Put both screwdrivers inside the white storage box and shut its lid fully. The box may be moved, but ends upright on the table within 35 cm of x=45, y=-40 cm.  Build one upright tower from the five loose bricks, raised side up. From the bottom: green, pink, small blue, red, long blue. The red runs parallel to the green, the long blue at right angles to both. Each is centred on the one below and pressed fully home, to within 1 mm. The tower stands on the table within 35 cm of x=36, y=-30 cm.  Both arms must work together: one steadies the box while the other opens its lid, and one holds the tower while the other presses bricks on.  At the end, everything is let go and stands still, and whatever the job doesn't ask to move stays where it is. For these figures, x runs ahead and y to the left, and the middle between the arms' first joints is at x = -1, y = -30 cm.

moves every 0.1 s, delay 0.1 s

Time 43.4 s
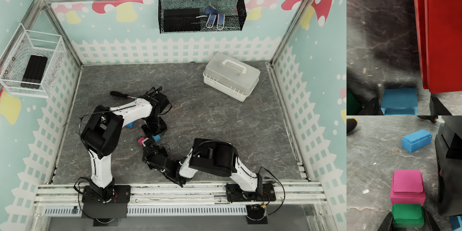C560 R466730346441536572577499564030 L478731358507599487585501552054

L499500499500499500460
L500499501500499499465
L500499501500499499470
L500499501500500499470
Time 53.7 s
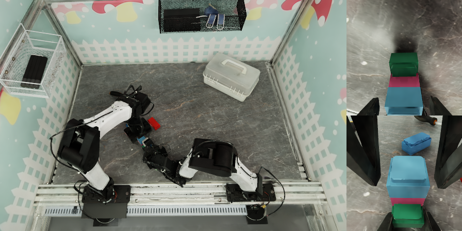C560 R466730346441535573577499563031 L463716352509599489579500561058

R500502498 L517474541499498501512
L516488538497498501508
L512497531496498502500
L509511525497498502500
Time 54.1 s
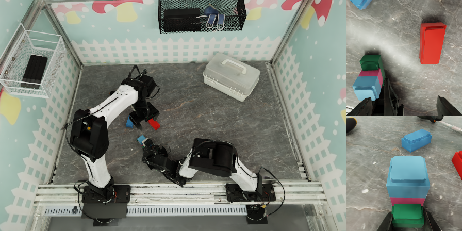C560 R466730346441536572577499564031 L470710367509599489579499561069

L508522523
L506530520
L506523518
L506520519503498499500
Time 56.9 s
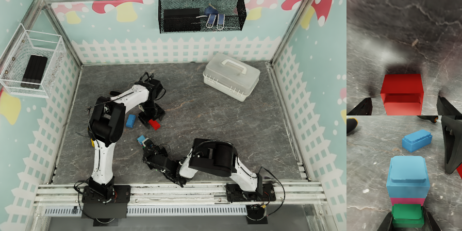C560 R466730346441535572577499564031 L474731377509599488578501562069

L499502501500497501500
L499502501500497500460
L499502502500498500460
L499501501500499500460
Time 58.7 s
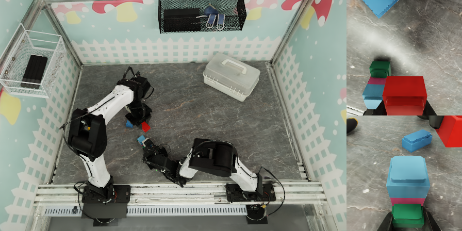C560 R466730346441535572577499564031 L463713363510599487575502567031

L488494474502504500490
L491492482504504499490
L494491489505504499490
L499493493505504499490
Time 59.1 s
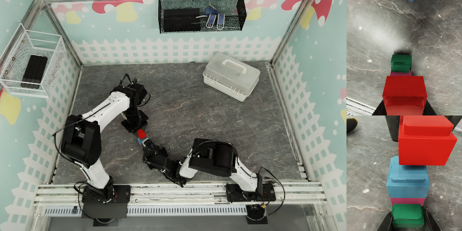C560 R466730346441535572577499564031 L460714355508598485575504566031

L502494495504503499490
L505494495504503499490
L506494495504503499490
L507493494504503499490
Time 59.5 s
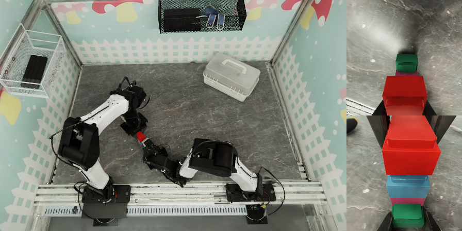C560 R466730346441535572577499564031 L460715353508598485576504565031

L507493495504502499490
L505492496504501499490
L503492498503501499490
L502491499503501499490
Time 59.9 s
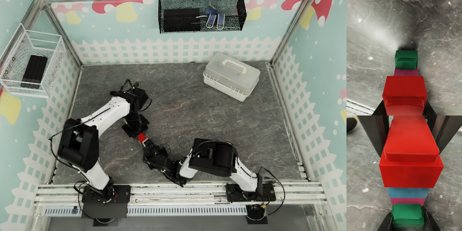C560 R466730346441536572577499564031 L461716352509599486576503565031

L502491499503501500490
L502491499503501500490
L502491499503501500490
L501492500
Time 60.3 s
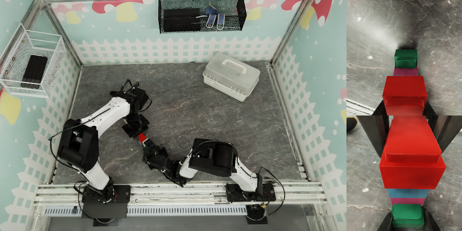C560 R466730346441536572577499564031 L461715352509599487576502565031

L500494500
L499497500
hold
hold
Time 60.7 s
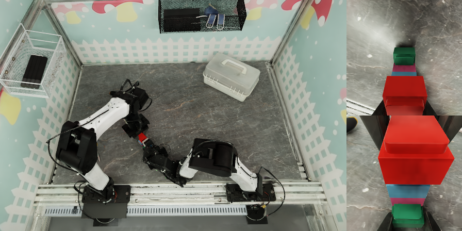C560 R466730346441536572577499564031 L461714352509599488576501564031

hold
hold
hold
hold
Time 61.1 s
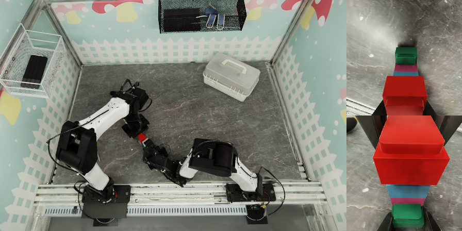C560 R466730346441536572577499564031 L461714351508599488577502564031

L501499501
L504501498
L506502496500501499490
L506503496
L503504497
L501504498
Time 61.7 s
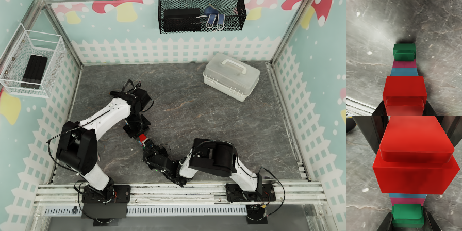C560 R466730346441536572577499564031 L463714350508599488577502563031

L501506499
L501508499
L501509498
L500510498
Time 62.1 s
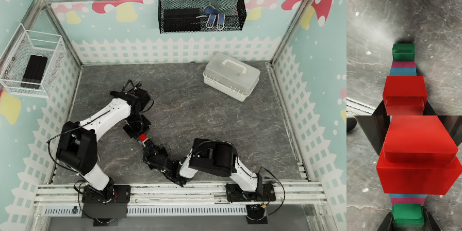C560 R466730346441536572577499564031 L463714351508599488577501563031

L500511498
L501511498
L500511497
L499511496
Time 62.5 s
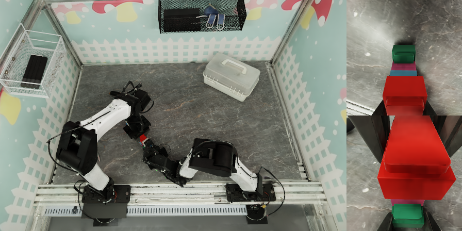C560 R466730346441536572577499564031 L463715350508599488577501563031

L499510496
L500508497
L499508497
L499508497
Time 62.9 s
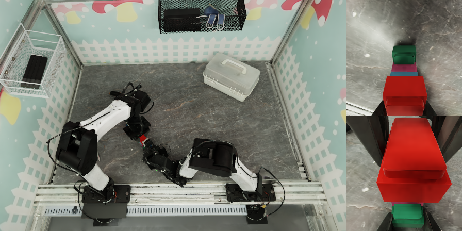C560 R466730346441536572577498564031 L463716350509599489577500563031

R499498501 L499508497
L499508497
R499498500 L500507497
R499498500 L500507497
R499498500 L500507497
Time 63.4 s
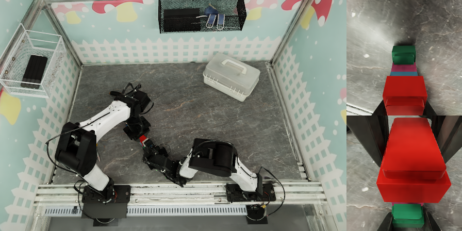C560 R466730346441536572577498564031 L463716350509599490577499563031

R499498501 L499507497
R499498500 L499507497
R499498500 L499507497
R499498500 L500506497
R499498500 L500506497
R499498500 L500506497
R499498500 L499506497
L499504496
L500502495
L500502494
L500502493
L500502492
L500502491
L499502492
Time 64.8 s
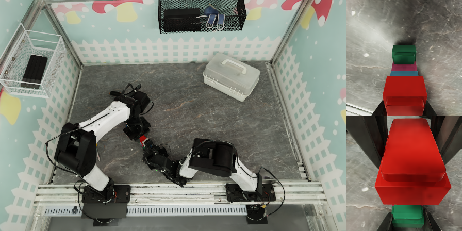C560 R466730346441536572577498564031 L463716350509599490577499564031

L499501493
L499502493
L499504493
L499506493
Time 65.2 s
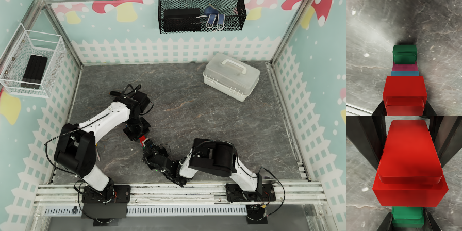C560 R466730346441536572577498564031 L463716350510599491577499564031

L498508494
L498507495
L498507496
L498507496
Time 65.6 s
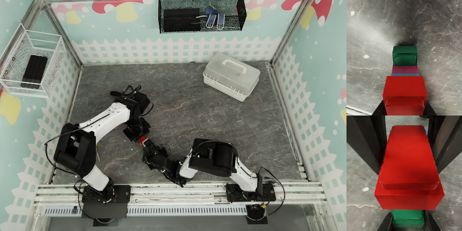C560 R466730346441536572577498564031 L462717349510599491577498564031

L499507496
L499507496
L499506496
L499506496
L499507496
L499506496
L499506496
L499506496
L499506496
L499506496
L499506496
L499506496
L499504498
L500501500
L500501500497500501524
L500501499497500501524
L500501499498501501522
R505507499499500496490 L501498500
R508512499498500494490 L501497500
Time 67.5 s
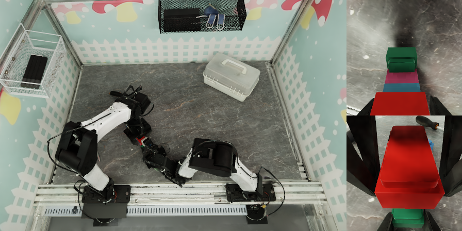C560 R464727346439532573577502564031 L462718349509599489577500564054

R508512499498500494490 L500497501
R507511498499500494490 L500497501
R506510498499500495490 L500483503500500500500
R505507499499500497490 L499469506500499500500
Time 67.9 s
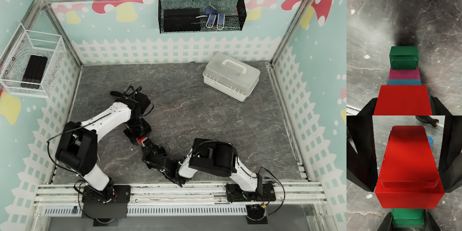C560 R465729346440535572577499564031 L462718349508599488577501564054

R503504500 L502455522501492500508
L502450535500485500508
L499456543498478501512
L496464542496474501508
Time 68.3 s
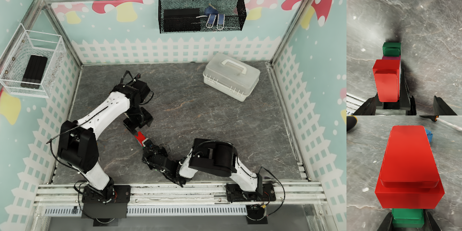C560 R466730346441536572577498564031 L465702361512599493570497571065

L487485535495472501512
L481500530495471501508
L483506517496479501505
L483516514497483501507
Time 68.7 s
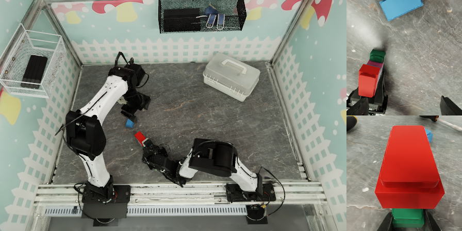C560 R466730346441536572577498564031 L460700372512599492549501587077

L483522514500485500507
L479531517501484499500
L483527515501487500500
L484528517502488499507
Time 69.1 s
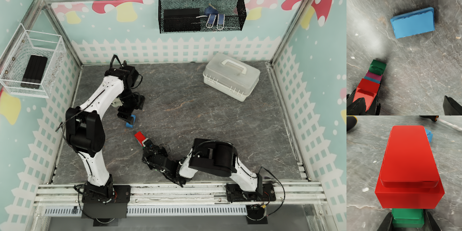C560 R466730346441536572577498564031 L454708374512599491537504593083

L484531518503488499507
L480536517502487499500
L483530515502489500500
L489527515503491500500
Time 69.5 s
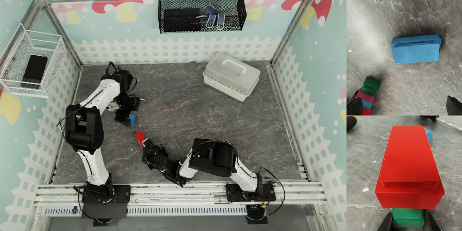C560 R466730346441536572577498564031 L449717377513599492527504596089

L492524513504493499500
L492525511503494499500
L491524509502494500500
L494518509502495500500
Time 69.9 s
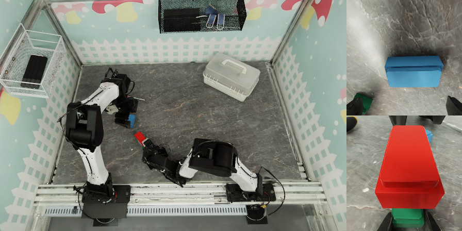C560 R466730346441536572577498564031 L446723378513599494523503597089

L496515508502496500500
L497513506502497500500
L497514504501497500500
L497514503
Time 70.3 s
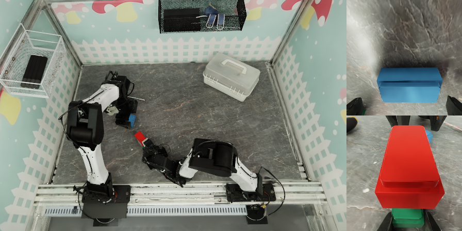C560 R466730346441536572577499564031 L446727379514599495522502598089

L497514504
L497514503
L497511503
L497508502
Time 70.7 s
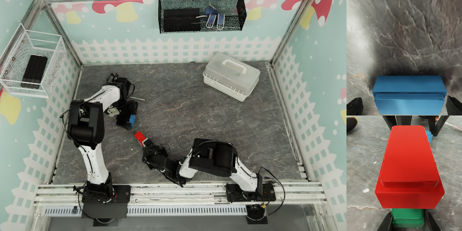C560 R466730346441536572577499564031 L446730380514599495521502598089

L497505503
L497505502
L496505501
L496504501
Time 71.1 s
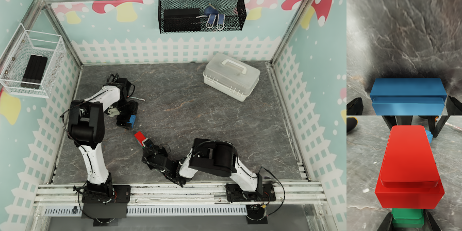C560 R466730346441536572577499564031 L446730380514599496521501598089

L497504501
L499503501
hold
hold
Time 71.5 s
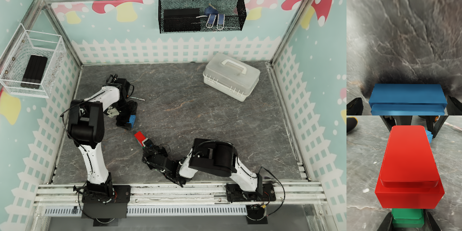C560 R466730346441536572577499564031 L445731380514599496519501598089

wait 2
L498500501
L497501502500502500500
L496501503
L496500503
L498498504501502500460
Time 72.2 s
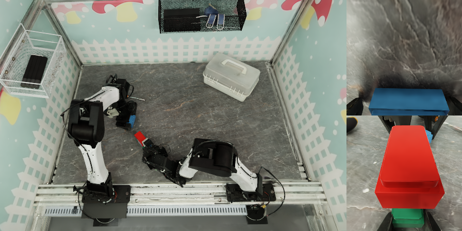C560 R466730346441536572577499564031 L445732380514599495518502598089

L499497504502503500460
L499497504501503500460
L499494504502503500460
L499494503502503500460
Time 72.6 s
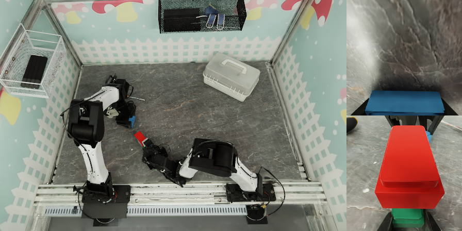C560 R466730346441536572577499564031 L444732380514599495518503598063

L499494503502502500460
L500479502502503500490
L501464501501504500490
L506448492502511500490
L511436483503518499490
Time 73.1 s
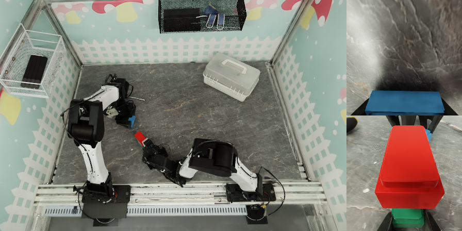C560 R466730346441536572577499564031 L444728380514599493520504598063

L515435471503525499490
L519439465502529500490
L520451463501531500490
L518461462500531500490
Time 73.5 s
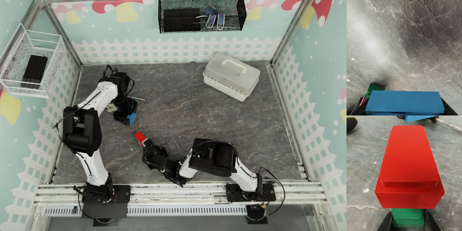C560 R466730346441536572577499564031 L450713372513599492542501591063

L516472462501530500490
L514478463501530500490
L509485471501522500490
L508490475501518501490
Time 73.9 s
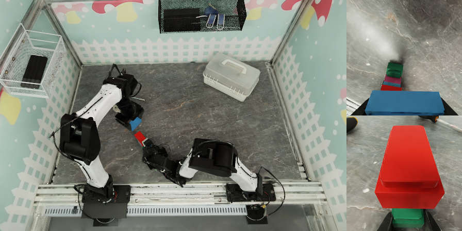C560 R466730346441536572577499564031 L456707362511599488565502576063

L508494478502515501490
L508495479502514501490
L508493482503512500490
L505492490504509499490
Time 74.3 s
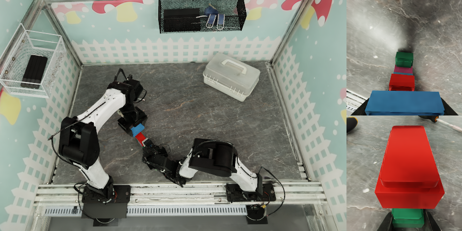C560 R466730346441536572577499564031 L459709356509598485573504568063

L504493493504506499490
L504494494505505499490
L506494494505504499490
L506494494505504499490
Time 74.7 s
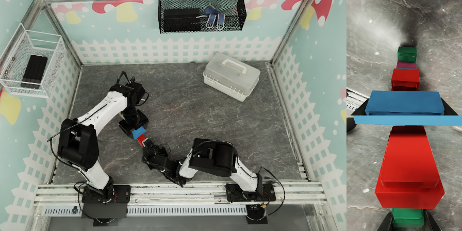C560 R466730346441536572577499564031 L459709353508598484575504566063

L507494495505503499490
L506494496505502499490
L504493498504501499490
L503492500504501499490
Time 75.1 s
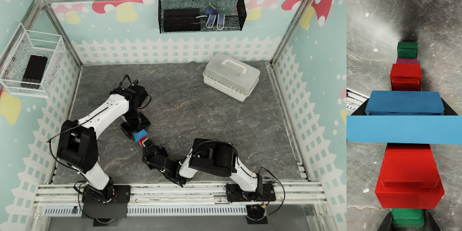C560 R466730346441536572577499564031 L461710351508598484577504564063

L502491501504501499490
L502491501504501499490
L502491501504501499490
L501491500504501499490
L501492501504501499490
L500494501503500500490
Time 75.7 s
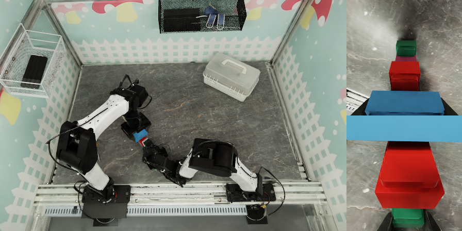C560 R466730346441536572577499564031 L461709351509599487577501564063

L500498501
hold
hold
hold
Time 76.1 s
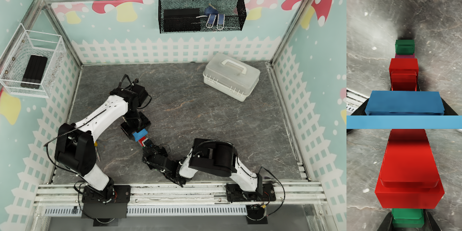C560 R466730346441536572577499564031 L461708351509599488577501564063

hold
L501503497
L502506495
L502507494500501500490
L501507495
L500505498
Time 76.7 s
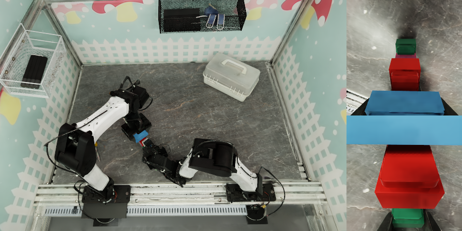C560 R466730346441536572577499564031 L462710350508599488577502564063

L500505499
L499505499
L499505499
L499505498
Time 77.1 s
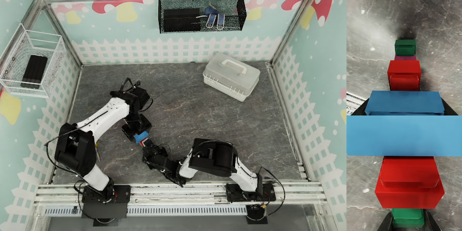C560 R466730346441536572577499564031 L462711350508599488577501564063

L498506497
L498506496
L498505496
L498504496
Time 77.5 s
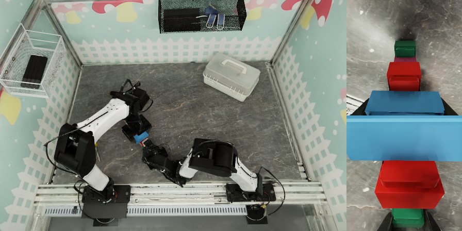C560 R466730346441536572577498564031 L462712350509599489577500563063

L498504497
L498504496
L498504497
L498504497
L498504497
L498504497
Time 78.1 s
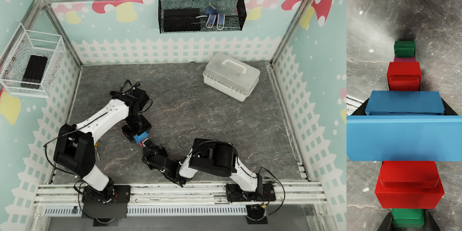C560 R466730346441536572577498564031 L462712350509599490577499563063

L498504497
L498503497
L499503497
L499503497
L499503497
L497501497
L496499498
L495499498
L494499497
L494499497
L493499497
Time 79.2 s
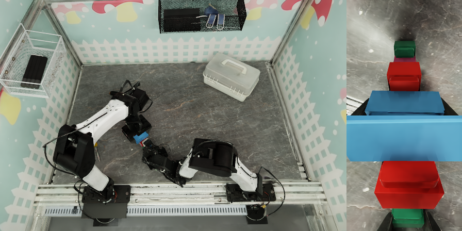C560 R466730346441536572577498564031 L462712350510599490577499564063

L494499498
L494499497
L494500497
L493502497
L494504496
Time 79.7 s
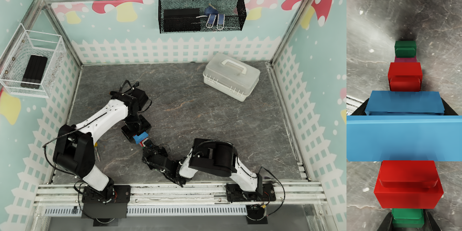C560 R466730346441536572577498564031 L462712350510599489577499564063

L496506496
L497508496
L498508496498500503490
L498507496498500503490
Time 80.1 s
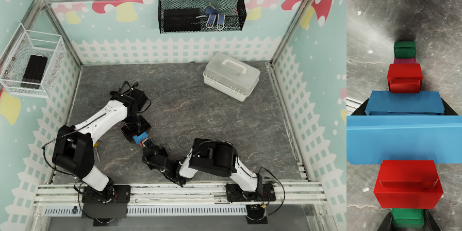C560 R466730346441536572577498564031 L462713350511599490577497563063

L498504496498500503490
L498504496498500502490
L498504496498500502490
L498504496498500502490
L498504496498500502490
L498504496498500502490
L498504496498500502490
L498504496498500502490
L498504496498500502490
L498504496498500502490
L498504496498500502490
L498504496498500502490
L499501498498500502490
L500498499498500502490
R500499500500500500526 L500498499498500502524
R500499500500500500526 L499498499498500502524
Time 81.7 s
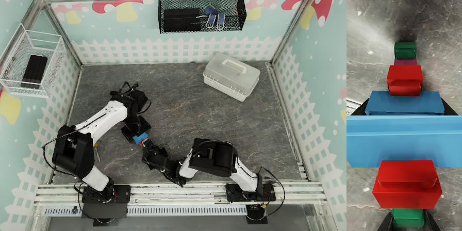C560 R466730346441536572577498564032 L462713349511599490577498563064

R501499500500500500523 L499498499498500502522
R502505498499499497500 L503496503
R503508498499499496500 L505495505
R503509498499499495500 L505496505
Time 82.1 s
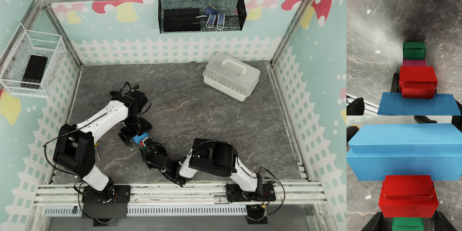C560 R465728346440533573577501563054 L460714348508599487577502563086

R503508498499499495500 L505496506
R512500489499499496500 L503481509
R520489481499499497500 L501468512502501499500
R531483490499501498500 L496467522505506501496
